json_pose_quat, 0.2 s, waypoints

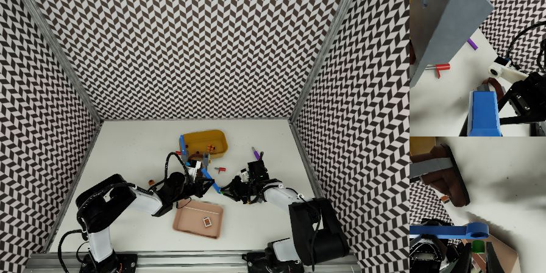R 254 -135 69, 20 75 -64, -40 -53 -75, 14. L 289 -78 99, 45 -85 -27, -55 -51 66, 12. Camera -114 -56 892, 63 0 -77, -1 -100 -1
{"right": {"position": [0.254, -0.135, 0.069], "rotation": [0.426, -0.875, 0.231, 0.000], "gripper": 0.014}, "left": {"position": [0.289, -0.078, 0.099], "rotation": [0.478, 0.788, -0.128, 0.366], "gripper": 0.012}}

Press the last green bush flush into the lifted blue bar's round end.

{"right": {"position": [0.255, -0.135, 0.071], "rotation": [0.427, -0.875, 0.230, -0.003], "gripper": 0.000}, "left": {"position": [0.287, -0.078, 0.101], "rotation": [0.478, 0.788, -0.126, 0.367], "gripper": 0.000}}
